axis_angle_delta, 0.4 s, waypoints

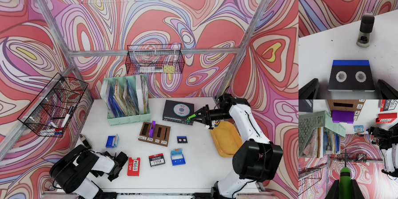R 335 -211 268, 18 88 -43, -98 19 -2, 15. L 194 362 18, 45 80 -40, 87 -49 -2, 89. Camera -89 3 843, 70 3 -71, 1 -100 -3

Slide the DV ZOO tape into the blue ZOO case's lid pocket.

right position: 0.0 0.0 0.0; rotation: -0.28 0.96 0.08 0.6; gripper: 0.0
left position: 0.2 -0.2 -0.3; rotation: -1.00 -0.05 0.04 1.0; gripper: 9.0
